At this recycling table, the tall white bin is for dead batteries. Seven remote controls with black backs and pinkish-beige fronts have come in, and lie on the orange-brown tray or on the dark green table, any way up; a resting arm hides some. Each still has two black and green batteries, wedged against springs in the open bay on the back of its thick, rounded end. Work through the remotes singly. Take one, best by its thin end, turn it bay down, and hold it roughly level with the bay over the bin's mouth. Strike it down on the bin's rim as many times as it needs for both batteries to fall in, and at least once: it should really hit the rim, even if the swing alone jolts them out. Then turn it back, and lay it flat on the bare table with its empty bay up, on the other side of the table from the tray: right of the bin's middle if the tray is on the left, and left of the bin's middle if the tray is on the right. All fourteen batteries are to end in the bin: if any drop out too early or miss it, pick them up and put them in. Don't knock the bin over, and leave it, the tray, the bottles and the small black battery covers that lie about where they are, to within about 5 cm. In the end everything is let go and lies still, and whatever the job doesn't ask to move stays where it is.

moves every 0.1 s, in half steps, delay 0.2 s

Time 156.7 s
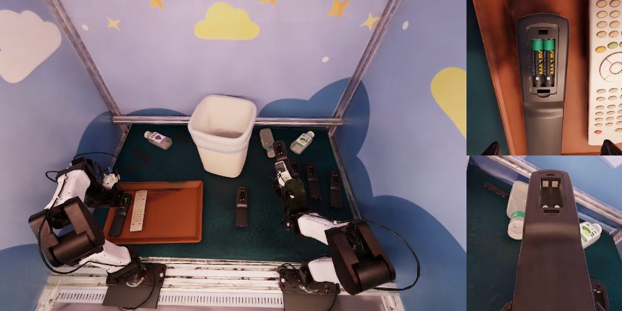C553 R556690371510531595592460504048 L381701342502600506600498498067

R477574459482514556490
R480578463482514553490
R485582470487512542506
R485576477493508534500
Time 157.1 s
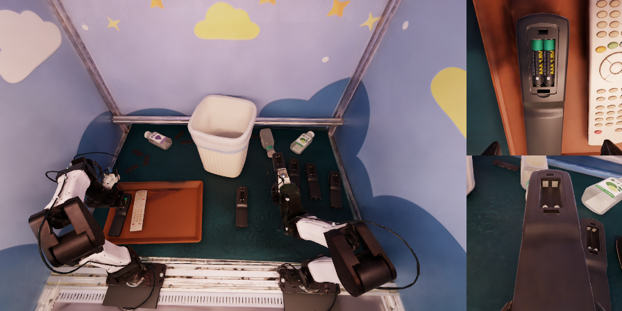C553 R553702365508544589598482500048 L381701342502600506600498498067

R484558488501504526500 L500500510
R482534502511500523500 L499502519
R481502513518498520500 L499502519
R483502507516498516500 L498502523500500500495
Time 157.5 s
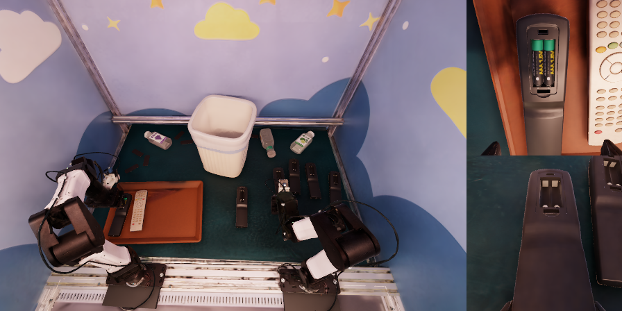C553 R554718360509556583599491495048 L381701342502600506600498498067

R484502501512496514500 L500500527500502500495
R484506501511496513500 L500500532
R486506500507496510500 L502500528
R485506497505496511500 L502500521
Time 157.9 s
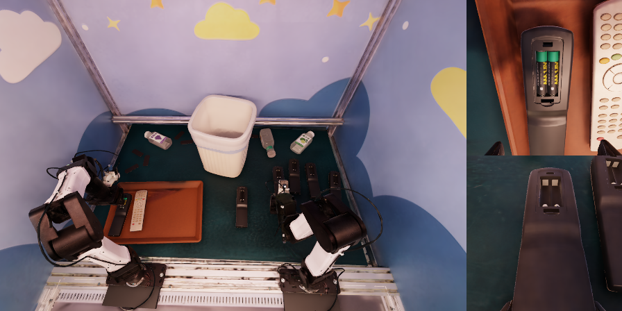C553 R553720361508552585600495493048 L380702345503600505600497498062

R487508493503494510500 L502500521
R487510493503494510500 L501500523
R487512491501494508500 L501502523
R488512489501494508500 L502502518
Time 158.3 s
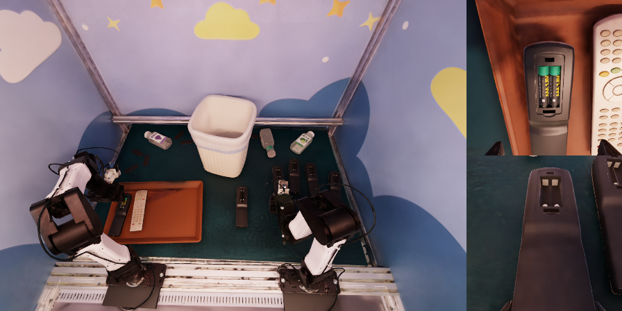C553 R553720362508550586600496493048 L379702348503600505600497498062

R488510489500494507500 L503500512
R488510489500494507500 L503500510
R489508487500494507500 L504498508
R489508487500494507500 L503500507
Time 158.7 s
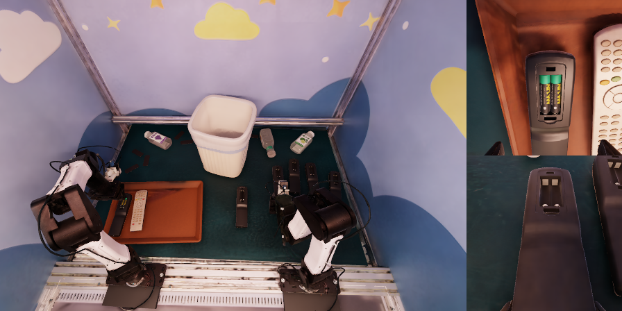C553 R553721363508549587600497493048 L379702350503600505600497498062

R489508487498494506500 L503500507
R490508490498494506500 L501500506
R490506493499496504500 L502500504
R492506494
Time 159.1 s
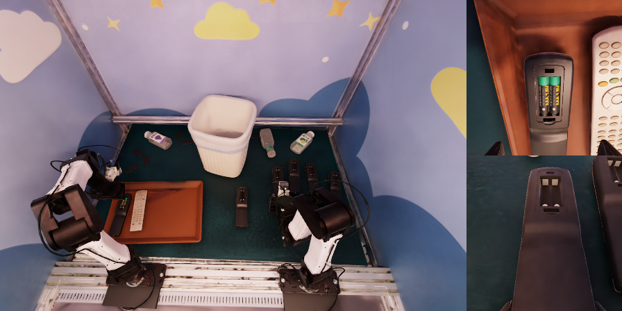C553 R553721362507549587600498493048 L380702351503600505600497498062

R492504497
R497504498
hold
hold
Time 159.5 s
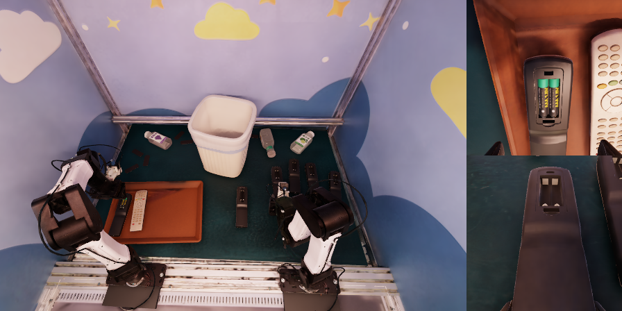C553 R552722361505549587600500495048 L380702351503600505600498498062

hold
L500522503
L501546506
L501570506
L504580498
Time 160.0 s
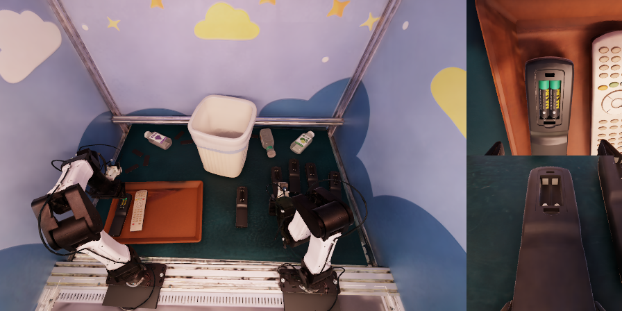C553 R552722361505549587600500495048 L379703352502600506600498498062

L503570500
L500556503
L499546504
L502542501
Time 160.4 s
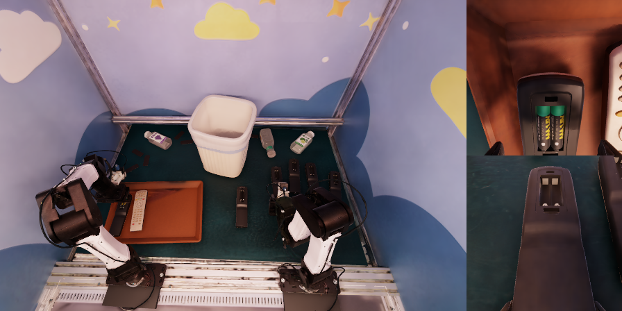C553 R552722361505549587600500495048 L380713352503600504600497498062

L502534497
L505530493
L506528492
L505524489
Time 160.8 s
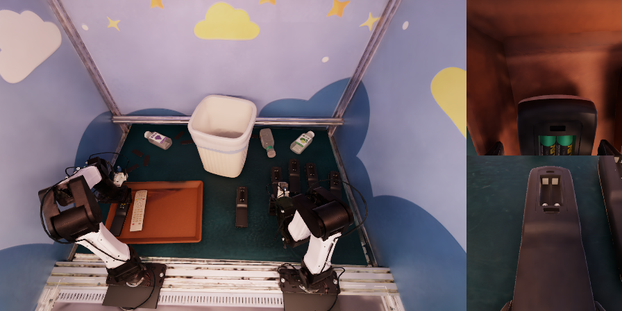C553 R552722361505549587600500495048 L379718354502600506600498498062

L507526487497502498495
L508524486497502498495
L510528485495502497494
L512528487
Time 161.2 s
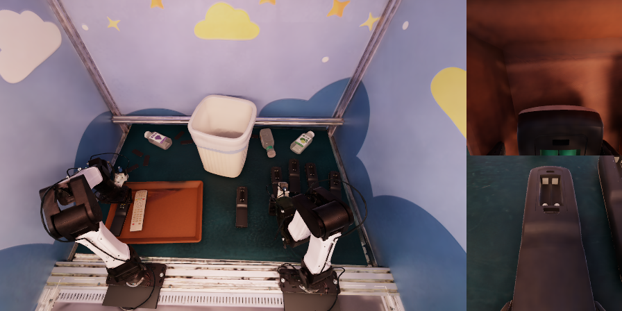C553 R552722361505549587600500495048 L379719354501600507600499498059

L511524488
L509520487
L508516486
L509514484
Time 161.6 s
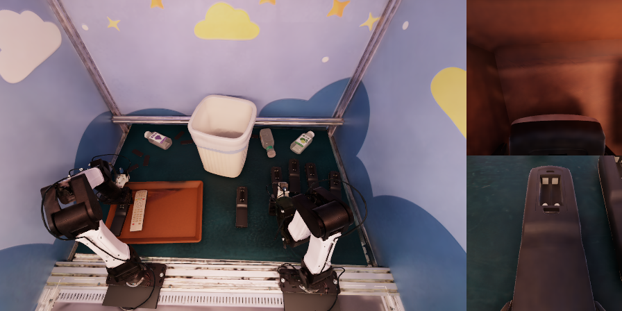C553 R552722361505549587600500495048 L379721354502600507600498497055

L509514484
L509514484
L508512486
L505508489
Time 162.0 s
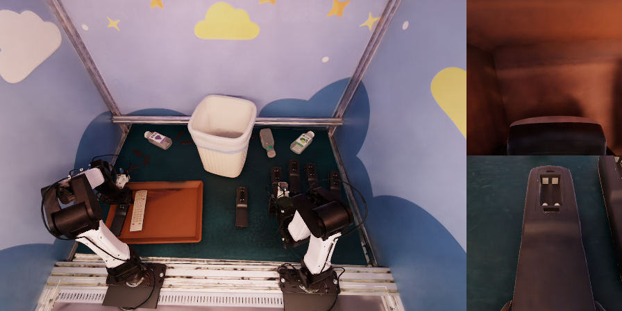C553 R552722361505549587600500495048 L380722354502600507600498497055

R500498500498500499515 L505508489497500500460
R500494500498500499515 L505508489498500499460
R498480503500498500509 L507508490497500498460
R492468504 L507508490497500498460
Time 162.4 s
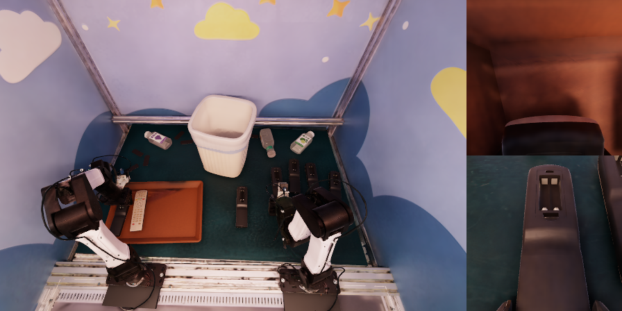C553 R552722361505549587600499494058 L380722354502600506600499497050

R481444506506490495500 L507508490497500498460
R470420511513484492500 L507508490
R452408512522474486500 L507500490
R441410510526468481500 L507492490
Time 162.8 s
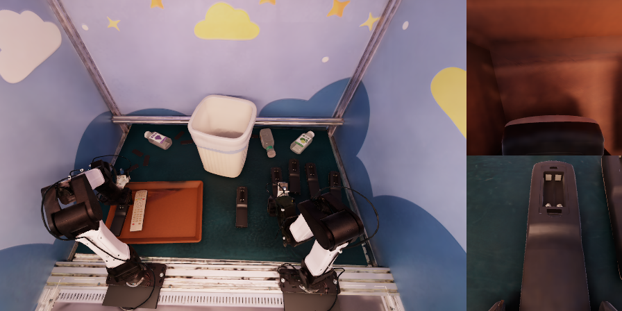C553 R551720359503552585600498498062 L380722354502600507600499497050

R435420508530464479500 L510474493498498496490
R433420508533464477500 L514456498501496496490
R431418507538464478508 L530434502506486492490
R429410506544462480508 L543414509513480489490
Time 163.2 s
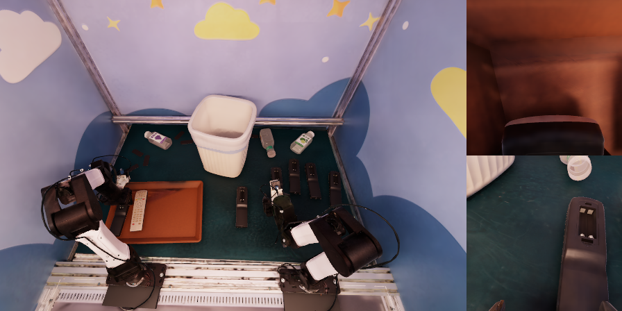C553 R542711358493547588598488515062 L380722354502600506600498497050

R429404506547462482509 L555404522522472486490
R429398503550464484505 L562406530526464484490
R426394504551464487506 L571416531528460481490
R424390503554464490500 L575424529528458478490
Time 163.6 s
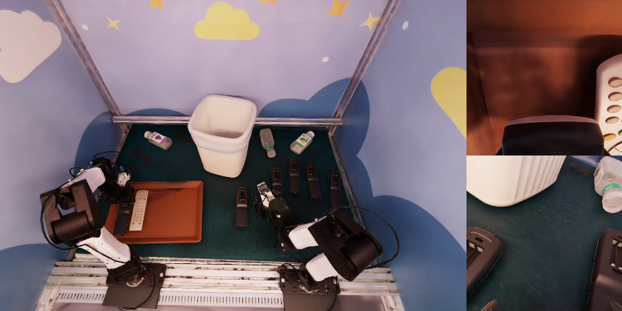C553 R532707357479540589591473533073 L386715353505599509600494505049

R426386504554464490500 L576430525530458479490
R423382504555464492500 L575434522531458478490
R420380505555462492500 L571432524534458480490
R417374507556462493500 L568428532536458481490
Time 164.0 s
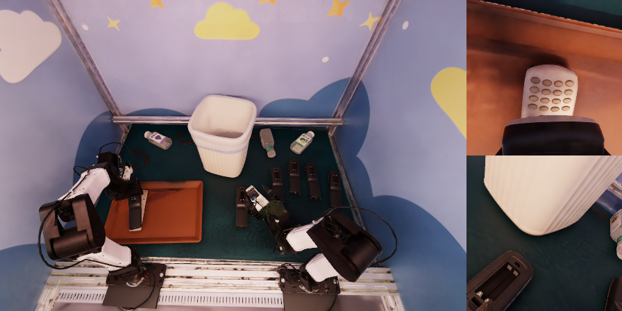C553 R521700355465530589579458546078 L398706356510597521597485521049

R414372507557462496500 L565424537540458482490
R414374503557460496500 L564422538542458483490
R417382500555460495500 L559424537542458483490
R419388496553462494500 L555420540543456484490
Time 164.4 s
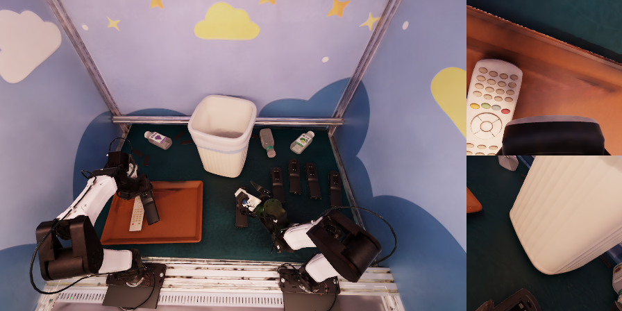C553 R510691354449519584564444552078 L411699358513593535591474534049

R417394492553462491500 L552420544543456484490
R417396492555462492500 L552418544546454484490
R416400494553462494500 L551416546547454482490
R416404494552462493500 L549414545547452479490
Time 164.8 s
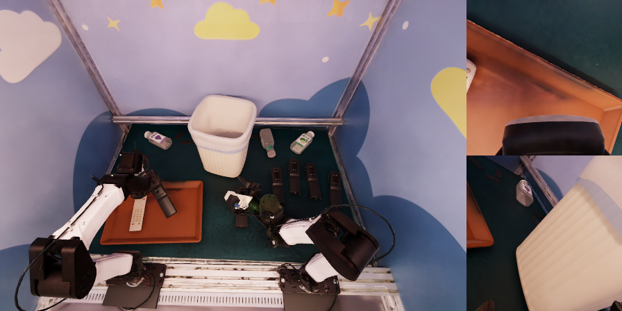C553 R499682353434510575549430552078 L423692360513586550583463542049

R439414496543472499500 L548408547547452475490
R462428495532482503500 L546406545549454473490
R482448497521492505500 L550400543549456469490
R490454500517496507500 L551394542552458466490
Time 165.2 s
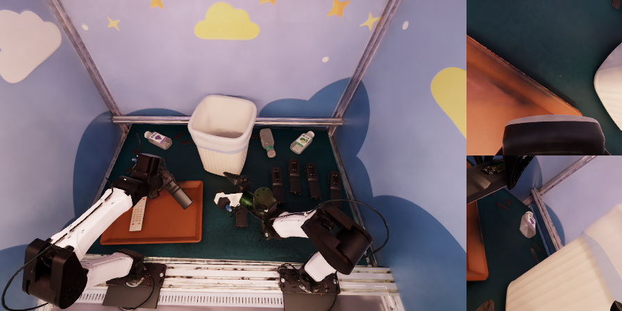C553 R488675352422503563535419547078 L434687363509577563573452549049

R492454501515498510500 L549394538548462463490
R492454504515500510500 L542396537546466464490
R494456505512500511500 L536400536540470467490
R495462504510500510500 L522412535534476473490
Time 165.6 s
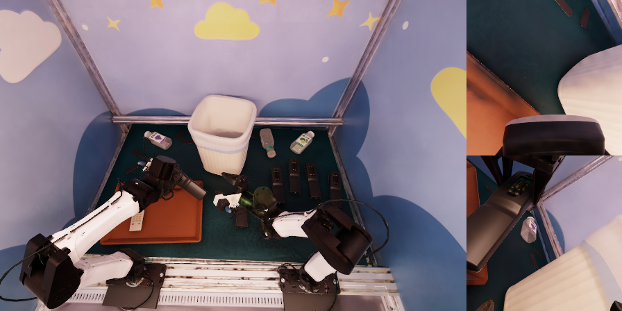C553 R487674352421502561533417546078 L445681365508567574560438550049

R499476502507500507500 L520416531532480476490
R500488500 L516420526529484477490
R501496498 L520422524528486478490
L520422524527488480490
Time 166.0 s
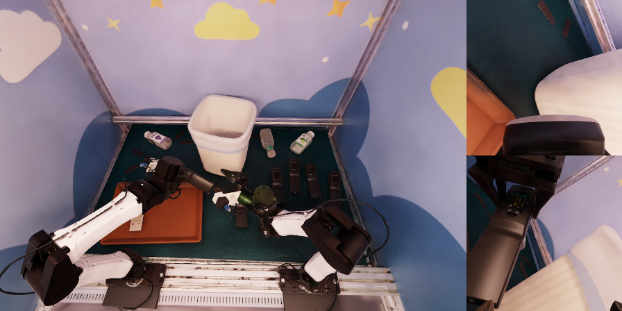C553 R486669352421496561536417542078 L449677366507560579550429550049

R500504500 L520422524527488480490
R500504500 L518424523526490481490
R500504500 L518426520524490480490
R500504500 L517426522524490480490
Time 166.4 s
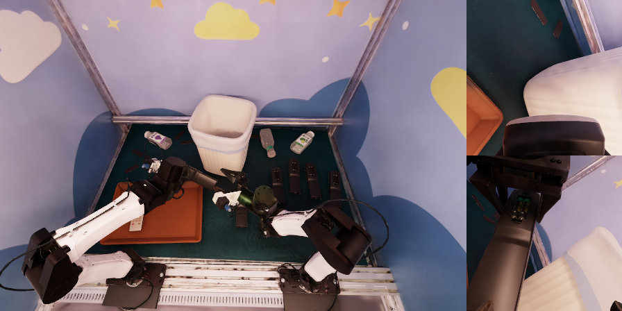C553 R486669352421495561537416541078 L452675367507557582545425548049

R500504500 L512430521523490482490
R500504500 L508432520522492486490
R500504500 L503436520521492488490
R502504501 L503436520520494490490
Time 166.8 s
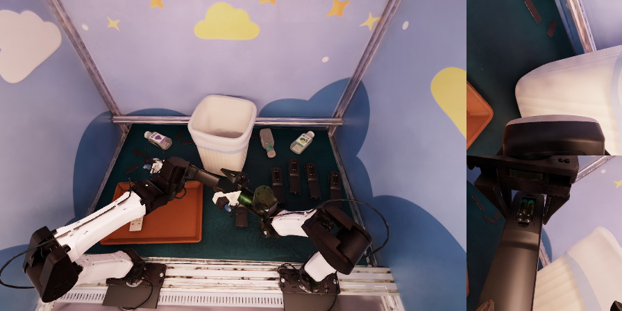C553 R486669352421495561537416541078 L454674367508555583542423547049

R500504500 L503438520520494490490
L503438520520494490490
L503444517517494490490
L502462511513496492490
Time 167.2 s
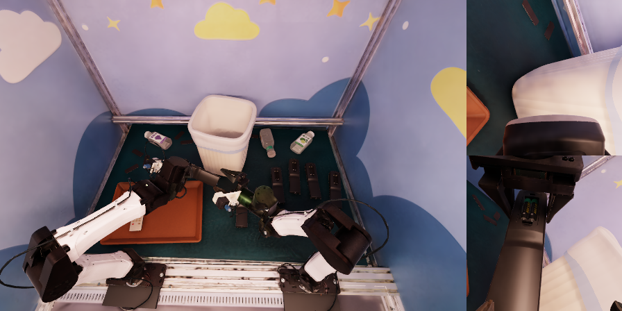C553 R486669352421495561537416541078 L454671368508553584540421546049

L500480503506498495490
L498494499
L498498496
L498498496
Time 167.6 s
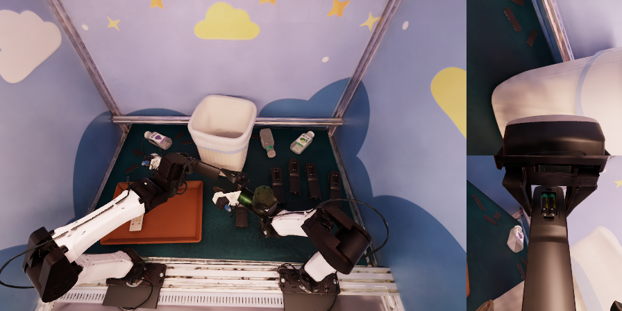C553 R486669352421495561537417541078 L455666370507547588536417542049

hold
hold
L501504498
L501506498
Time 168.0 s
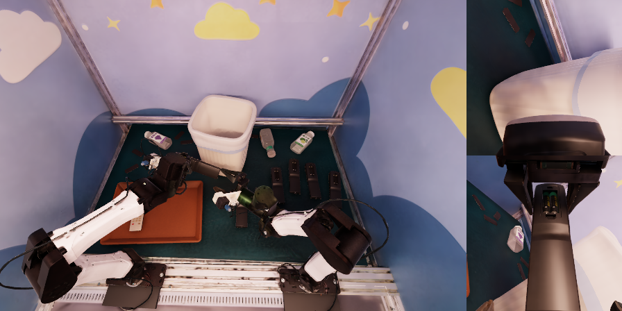C553 R486669352421495561537417541078 L454665370508546588536416541049

L501506498
L501506498
L501506498
L501506498
L501506498
L501506498
L501506498
L500506500
L501506498
R487502522503498500500 L500504500
R471506543504496501500 L500504500
R459500561506496502494 L500504500
R455484566508498506494
R468474551510498507493 L503502500
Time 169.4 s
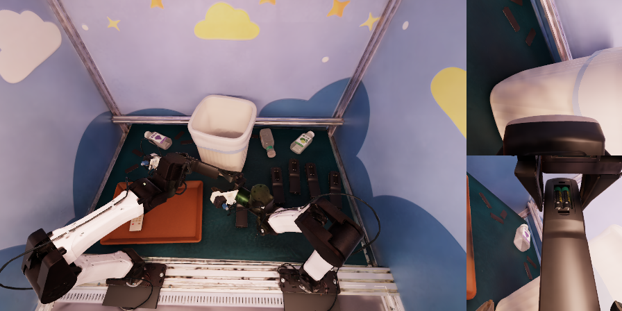C553 R483673355419498559534417544076 L454665370507547588536416541049

R480480535508500506500
R494482518507500505500
R501480513507500505500
R502478511507500505500
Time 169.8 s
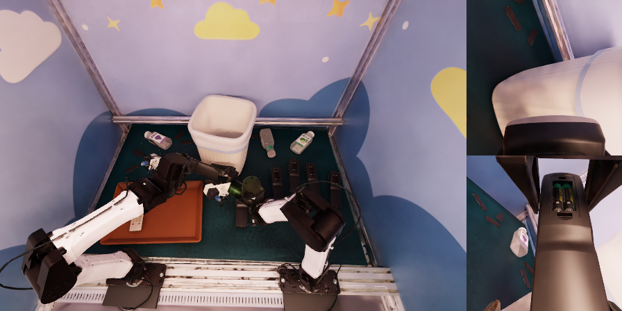C553 R477673362419497558534417543069 L454666369508547588536417542049

R503478512507502505500
R503480512507502505460
R505480511505502503460
R501488506503500502460 L500496503
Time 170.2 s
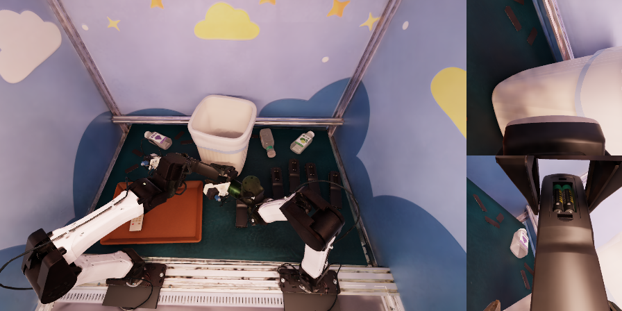C553 R477673363419496558535417543059 L454666369508548587536417542049

R502492504502500501460 L500496503
R500492503502500501460 L500496503
R500492503502500501460 L502496501
R500494503 L502498501500500500522
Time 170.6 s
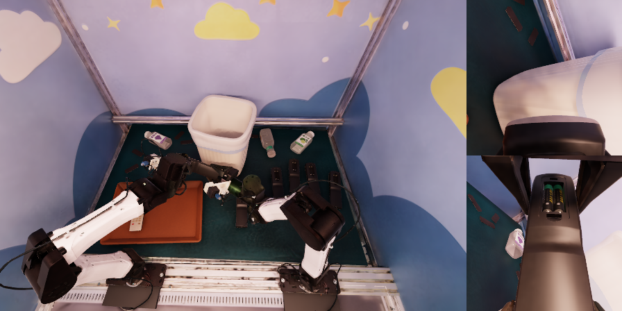C553 R477672363419495558535416542048 L454666369508548588536417542049

R499494502 L502498501500500500522
R500496500 L502500501500500500520
L498506499
L498508496
